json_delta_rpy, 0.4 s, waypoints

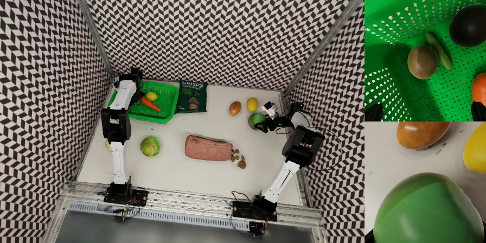R 461 -361 55, 34 62 -71, 75 -63 -20, 89. L 473 377 100, 13 33 -93, 87 -49 -5, 93. Camera -129 42 978, 51 3 -86, 10 -99 2

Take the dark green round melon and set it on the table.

{"right": {"grip": 0.53}, "left": {"position": {"x": 3.1, "y": 9.2, "z": 7.6}, "rotation": {"roll": 1.2, "pitch": -1.9, "yaw": 1.2}}}
